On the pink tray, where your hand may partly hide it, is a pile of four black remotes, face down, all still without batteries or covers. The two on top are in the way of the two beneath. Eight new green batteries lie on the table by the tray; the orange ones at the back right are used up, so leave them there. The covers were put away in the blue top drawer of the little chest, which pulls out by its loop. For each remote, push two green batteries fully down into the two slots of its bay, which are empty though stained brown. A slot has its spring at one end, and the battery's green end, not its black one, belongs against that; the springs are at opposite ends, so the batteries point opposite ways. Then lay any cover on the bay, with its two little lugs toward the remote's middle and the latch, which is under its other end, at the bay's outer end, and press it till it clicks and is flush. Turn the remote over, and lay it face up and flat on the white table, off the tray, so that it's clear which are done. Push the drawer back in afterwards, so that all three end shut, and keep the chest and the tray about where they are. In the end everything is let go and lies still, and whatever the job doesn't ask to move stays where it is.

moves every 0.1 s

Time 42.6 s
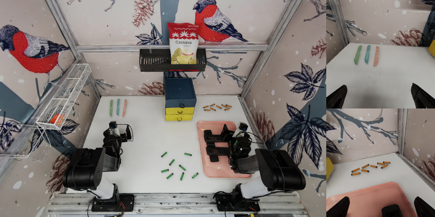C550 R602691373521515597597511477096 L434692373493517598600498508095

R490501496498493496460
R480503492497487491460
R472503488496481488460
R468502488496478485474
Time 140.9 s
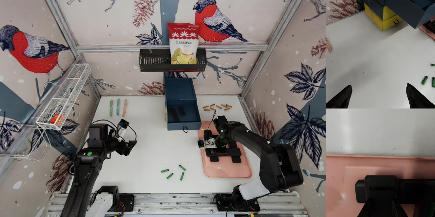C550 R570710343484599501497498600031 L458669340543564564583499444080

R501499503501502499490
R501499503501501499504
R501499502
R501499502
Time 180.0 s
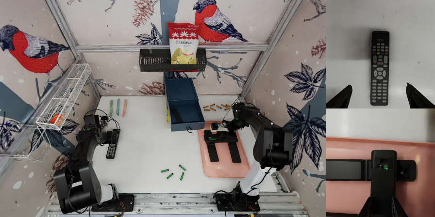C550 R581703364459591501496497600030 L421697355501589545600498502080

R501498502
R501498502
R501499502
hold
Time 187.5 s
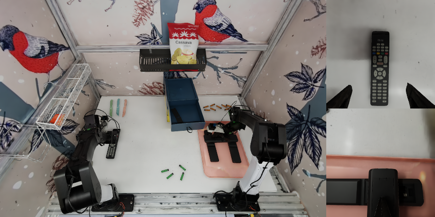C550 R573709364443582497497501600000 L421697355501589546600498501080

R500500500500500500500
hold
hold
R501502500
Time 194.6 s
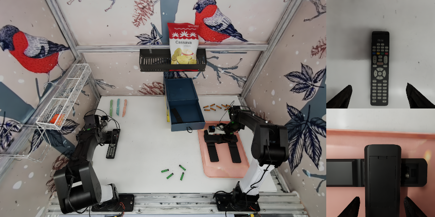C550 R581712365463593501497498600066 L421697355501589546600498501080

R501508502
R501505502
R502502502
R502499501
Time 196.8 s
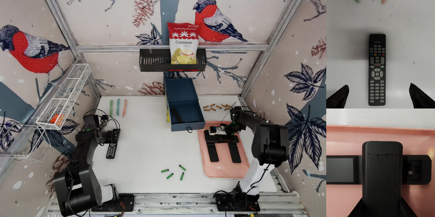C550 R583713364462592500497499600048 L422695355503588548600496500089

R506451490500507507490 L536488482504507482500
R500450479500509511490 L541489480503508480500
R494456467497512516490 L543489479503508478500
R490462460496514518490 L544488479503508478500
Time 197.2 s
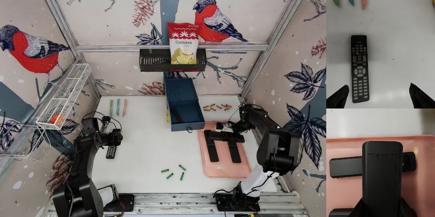C550 R585699359454588505507498600048 L432689351521581554598481492090

R489474467495511515490 L534492483501506482500
R487474469495512517490 L535492483501507482500
R485472470495513519490 L538491482502507480500
R488477476496511515490 L532494484501506484500
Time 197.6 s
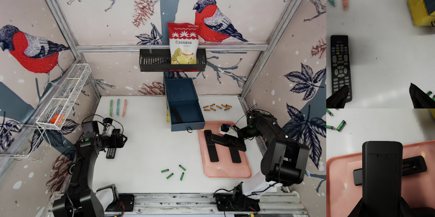C550 R584694349442581507519505598048 L441685347535574557593467485090

R484472478496511517490 L533490484502507483500
R479469480496512520490 L536488484502507481500
R471466480495513524490 L541487480503508479500
R467462483495513526490 L544484479504509477500
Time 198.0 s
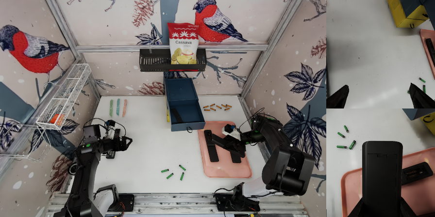C550 R579687343431571512528511595048 L450681343549566557586455478090

R462459490495512528490 L543482481504509477500
R460458494495512529490 L542480483505509477500
R458458496494511530490 L542480484505509477500
R457457498494510530490 L541479484505509477500
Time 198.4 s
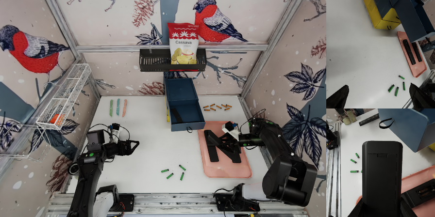C550 R568678340417553516533524591048 L462676337565551556574441468090

R461458501495509529490 L540478484506509477500
R464459504496509528490 L539477485506508477500
R469461505496508526490 L538476486506508477500
R472462506496506524490 L536474488506507478500
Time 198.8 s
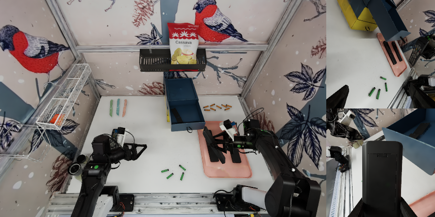C550 R557670338409535521534537586048 L474672331579533552557430458090

R476463508497505522490 L533473490506506479500
R479465509498504520490 L531474491506506480500
R481466508499503518490 L529474492506504481500
R482464509500502517490 L527473494507503481500
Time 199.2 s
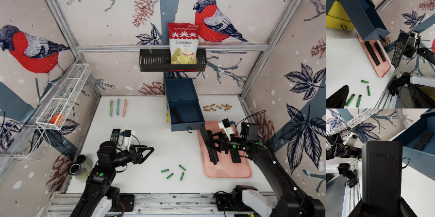C550 R550666338405521524532550581048 L485667326588516545539422450090

R482462508501501516490 L526472494508502481500
R482461507502501515490 L524472496508501481500
R481458506503502515490 L522473496508500482500
R480457505503503516490 L521473498508500482500
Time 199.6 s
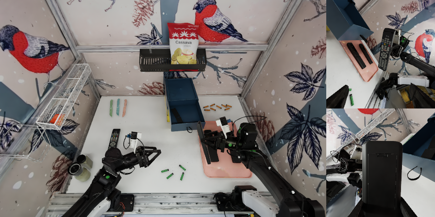C550 R544662338403510522523561576048 L494663322592500538523420445090

R478454506502505517490 L519475500508499483500
R476451506500506519490 L517475502508499483500
R473448507498507522490 L514476504508499484500
R474450508497508523490 L511476505508499485500
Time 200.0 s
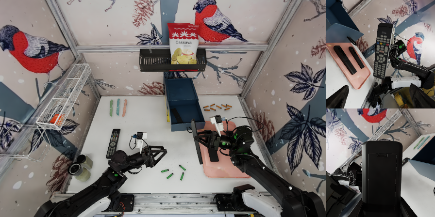C550 R534655336402498520513571569048 L501660322593489536513419443090

R481455509499509520490 L507477504508498487500
R485460510501509518490 L504478501508499488500
R487465510502509516490 L502480500507499490500
R487470509503508515490 L501485500506499491500
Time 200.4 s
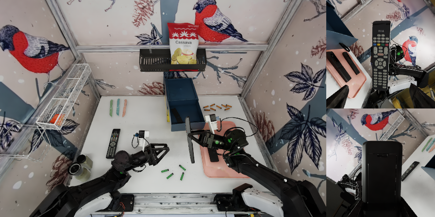C550 R526651337403490522507578562048 L504658324592481535507420440090

R490471508504507513490 L501488499504500493500
R493470507506507513490 L501490499504500494500
R495470506506507512490 L501491499503500495500
R495470505507507512490 L501493499503500496500
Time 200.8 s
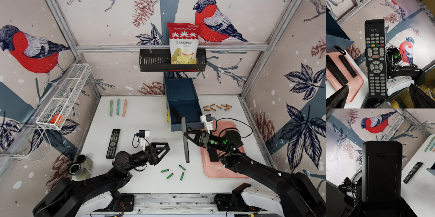C550 R522651337404488524504581558048 L505656324591477534504421438090

R496470505507506511490 L501494499502500496500
R496470505507506511490 L501494499502500496500
R497470504507506511490 L501495500502500497500
R500468504508506511490 L500495500502499497500
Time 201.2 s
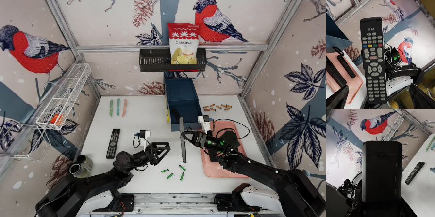C550 R520652337404487525503583556048 L506656324591475534502422438090

R503467504509506510490 L500495500502499497500
R504468504510505510490 L500495499
R504469503510505509490 L499496499
R504469503510505509490 L499497500
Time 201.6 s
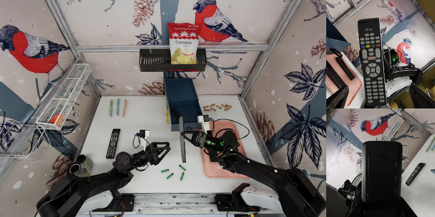C550 R519651338405486526503583556048 L506655324590473534501423436090

R504469503509505509490
R504471502509504508490
R503474500508502507490
R503479499507501506490
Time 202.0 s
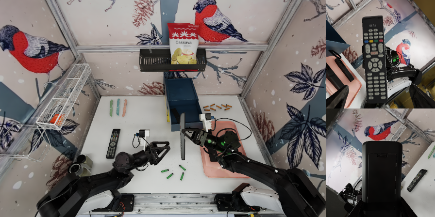C550 R520646339406479529501580560048 L505654324590472534500423436090

R502486498505500504490 L500502500
R501493498503500502490 L500502500
R500498499 L500502500
L500502500
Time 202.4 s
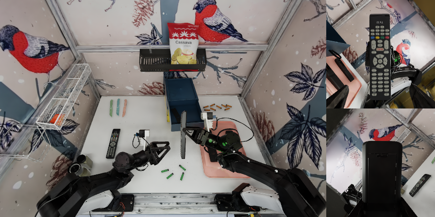C550 R520643338407475528499578563048 L505654324590472534500423436090

L500502500
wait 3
L504500501
L508498502
L516495506
L523489510
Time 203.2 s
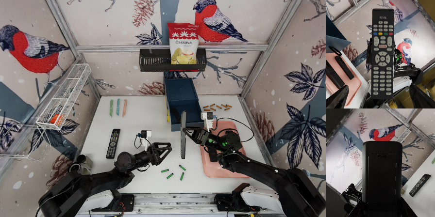C550 R520643338407475528499578563048 L508655324591474533500422438090

L525483513
L523482512502498499500
L515487510502498500500
L513490509
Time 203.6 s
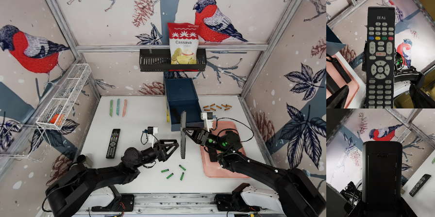C550 R520643338407475528499578563048 L515652326591474533500421438090

L512492508
L513492507
L510492505
L509491506503498499500
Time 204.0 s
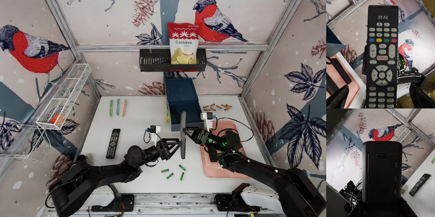C550 R520644338407476528499578562048 L517652328591475534501421439090

L509490506503498499500
L511489506503499499500
L511488506503499499500
L508490505503499499500
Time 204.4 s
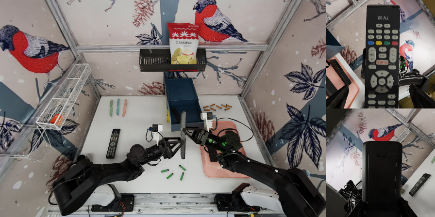C550 R520644338407476528499578562048 L520651329591475534501421439090

L506492503
L504493503
L503492502
L503492502
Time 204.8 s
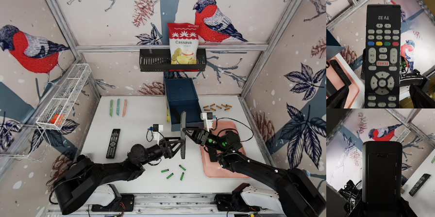C550 R520644338407476528499578562048 L520651329590475534501421439090

L503492502
L503493502
L502497501
hold
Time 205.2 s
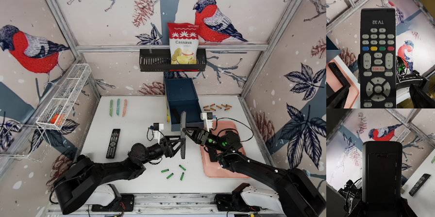C550 R520644338407476528499578562048 L521649330590473534501423437090

hold
hold
L500500500500500500460
L500500500500500500460
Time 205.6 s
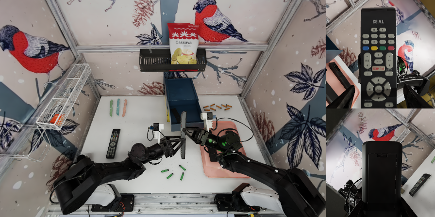C550 R520644338407476528499578562048 L521649330590473534501423437061

L500500500500500500460
L500500500500500500480
L500499499500500500483
L500499499500500500483
L500499499500500500483
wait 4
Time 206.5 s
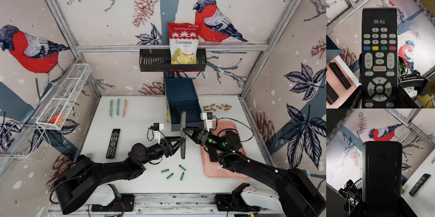C550 R520644338407476528499578563048 L521650330590474535502423437048

R500500500500500500528
R500500500500500500528
R500500500500500500521
L497494501
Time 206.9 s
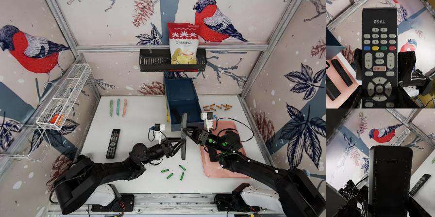C550 R520643338407476528499578563074 L522652329591477535503421439048

L497491500503500497490
L497491500503500497490
R508503498500500498500 L498491499503500497490
R516506496500500496500 L498492499502500497490
R523513492499499492500 L498493500
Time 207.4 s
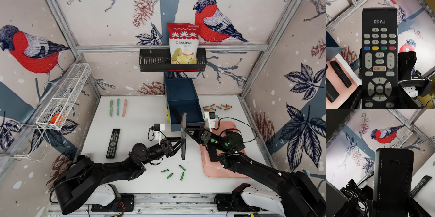C550 R523641337407474528499575566074 L522650329591475534502422437048

R526525490497498488500 L498496500
R520536489495496483500 L487499501499499502490
R514544490493495481500 L476500501498498505490
R505547492491495480460 L463505502496497509490
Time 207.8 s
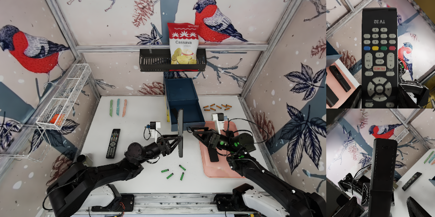C550 R531643334405483527507572569065 L516644330589471536502425434048

R501547494491496481460 L461520501493497515490
R499542495491496483461 L467535502489498519490
R499538496493497484482 L473552507485498524490
R499535496495498483490 L477565511482498527490
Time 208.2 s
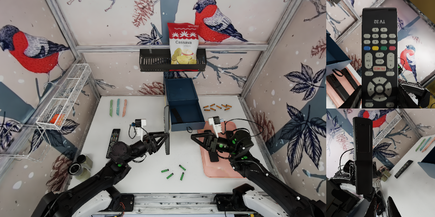C550 R531652333403499525516573567018 L502643331588479543514425435048

R499530496496498486500 L484564510482498525490
R499531496496498485500 L484563509482498525490
R499534495496498483500 L482558508484498524490
R499530495496498485500 L482547508487498521490
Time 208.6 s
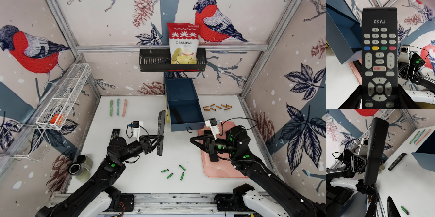C550 R530657332403511523524569568018 L495657336586504550534422447048

R499533494496498483500 L480542508489497520490
R499536493496499482500 L478541507489498521490
R499533494495499484500 L481536505490498518490
R500536494495499483500 L479537505490498519490
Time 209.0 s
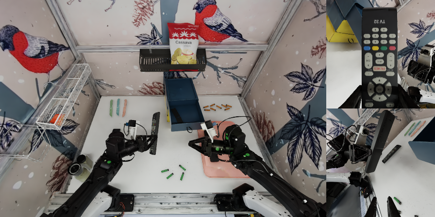C550 R529663330405524522533565569018 L488665340581522555551426455048

R501538495495499481500 L478542505489498520490
R501533494496499483500 L479539505489497518490
R502533494497499482500 L477540505488497519490
R502535493497499481500 L475541506488496520490
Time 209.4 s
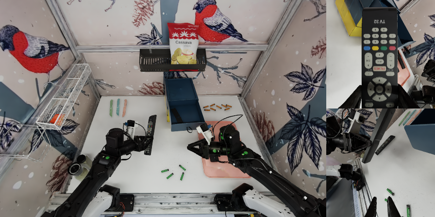C550 R529670329410538521541559570018 L481674344573539557564433463048

R502532494496499483500 L477535506490496518490
R503533493496499482500 L475538506489495519490
R504534493497500481500 L472539506489495520490
R503530493497500483500 L475534506490495518490
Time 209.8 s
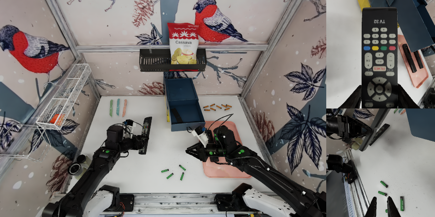C550 R528677327416551519548552571018 L474682348561554558577443472048

R504532494497500482500 L470533505490495519490
R504533494497500481500 L466532503489495520490
R504529494497500483500 L469527502490495517490
R505530494497500483500 L466528501489495518490
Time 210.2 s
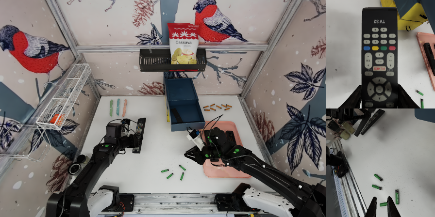C550 R527683326424563518554544572018 L464689351546566559588456480048

R506531494497500481500 L464530499488495520490
R505528494497500483500 L468527499488495517490
R505530493497499482500 L466528498488495518490
R507531493498500481500 L463529498487494519490
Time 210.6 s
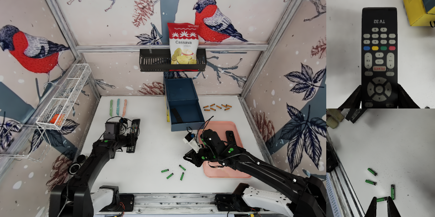C550 R527690325434573518558535573018 L455694354531576557595471488048

R506528493497500483500 L467526497488495517490
R507530493498500482500 L466529497488494518490
R508531493498500481500 L464531496487494519490
R507527493498500483500 L469529496488494516490
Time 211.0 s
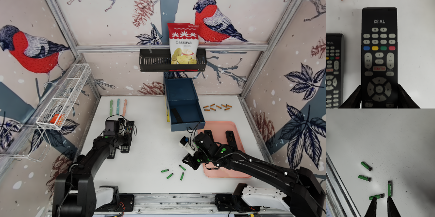C550 R526696323444581517561526575018 L445701356514584552599487496048

R509526494498500483500 L477535495490495513490
R509524495498501483500 L486539494492496511490
R509524495498501484500 L491544493493497509490
R509523494497501486500 L494544488492497507490
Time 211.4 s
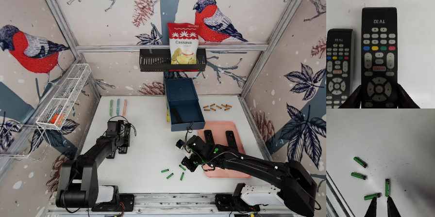C550 R525701322454587517562517576018 L441710357503587549600496500048

R511525494497501484500 L497534488493498504490
R510526494497501483500 L498524491495499503490
R510526494497501482500 L499520491495499502490
R512521494497501486500 L500520488494499501490
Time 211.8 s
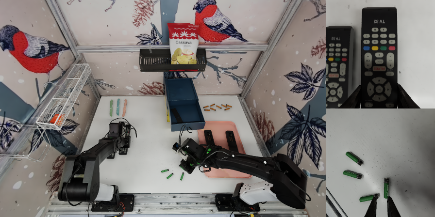C550 R525706322463591517562511578018 L440713359501586550600499501048

R513518495497502487500 L501522484493499501490
R513517495497502488500 L501522483492500500490
R512518495497502488500 L501522483492500500490
R512519494497502487500 L501522483491499500490
